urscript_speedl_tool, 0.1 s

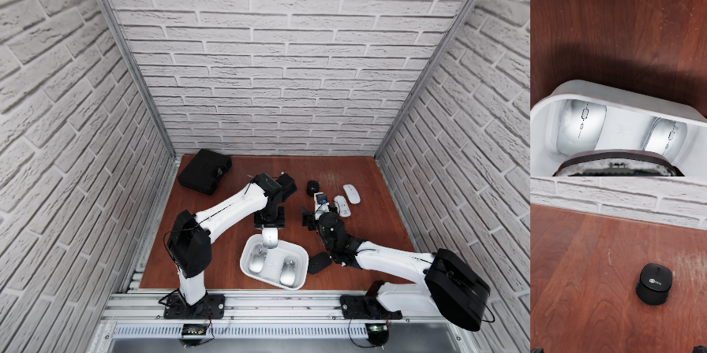R 209 721 433, -12 33 94, 98 -9 15, 84. L 32 721 347, 6 100 0, 100 -6 -1, 56. Camera 882, 2 78 63, 100 -2 0

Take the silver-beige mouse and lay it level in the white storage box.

speedl(in_tool([0.012, 0.044, 0.104, -0.17, -0.18, 0.17]), a=5) # right
rq_move(25) # right
speedl(in_tool([-0.030, 0.009, 0.011, 0.12, -0.21, 0.36]), a=5) # left
rq_move(142) # left
